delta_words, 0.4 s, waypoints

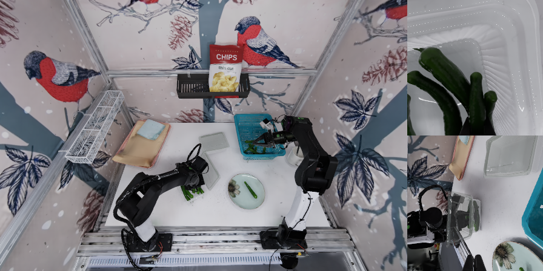R 263 673 510, -89 45 8, 46 86 23, 0. L -44 874 376, 10 97 24, 96 -16 24, 11. Camera 898, 0 77 64, 100 0 0

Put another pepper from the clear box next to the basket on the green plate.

R right 0 tipaway 0 L left 4 up 85 near 2 tipaway 0 close 1
